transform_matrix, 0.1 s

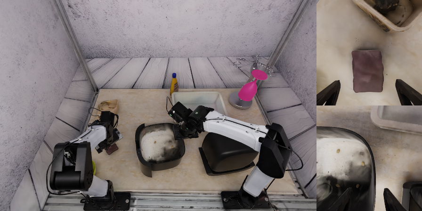R 260 -39 154, 30 14 -94, 18 -98 -9, 47. L 277 345 59, 27 23 -94, 64 -77 -1, 84. Camera -176 53 880, 65 2 -76, 0 -100 -3
right matrix: 0.936 0.176 0.305 0.260 0.140 -0.981 0.137 -0.039 0.323 -0.085 -0.943 0.154; gripper: 0.047
left matrix: 0.723 0.637 0.265 0.277 0.596 -0.770 0.226 0.345 0.348 -0.005 -0.937 0.059; gripper: 0.084

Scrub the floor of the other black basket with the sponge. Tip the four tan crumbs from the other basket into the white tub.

right matrix: 0.929 0.183 0.323 0.267 0.139 -0.978 0.155 -0.037 0.344 -0.099 -0.934 0.122
left matrix: 0.722 0.636 0.272 0.283 0.597 -0.772 0.218 0.346 0.349 0.005 -0.937 0.039; gripper: 0.086
